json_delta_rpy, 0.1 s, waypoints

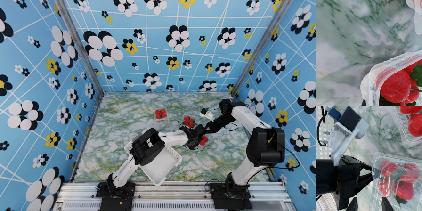R 295 -210 133, -6 57 -82, 62 -62 -48, 28. L 273 -170 30, 29 -41 -86, 50 -70 50, 7. Camera -117 71 885, 63 1 -77, 0 -100 -1

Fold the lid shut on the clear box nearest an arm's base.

{"right": {"position": {"x": 2.8, "y": -6.5, "z": -9.2}, "rotation": {"roll": -2.3, "pitch": 0.1, "yaw": -0.6}}, "left": {"position": {"x": -2.9, "y": 3.9, "z": -3.7}, "rotation": {"roll": 0.9, "pitch": 0.6, "yaw": -0.1}, "grip": 0.02}}
